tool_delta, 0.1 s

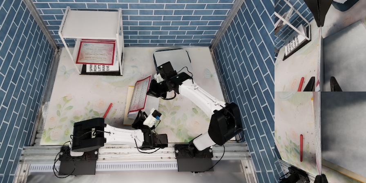R 76 804 409, -57 81 11, 80 58 -17, 0. L 40 831 303, -6 34 94, 79 59 -16, 22. Camera 963, 2 89 46, 100 -2 0

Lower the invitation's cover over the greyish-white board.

R500500500500500500499 L499497481499500499501
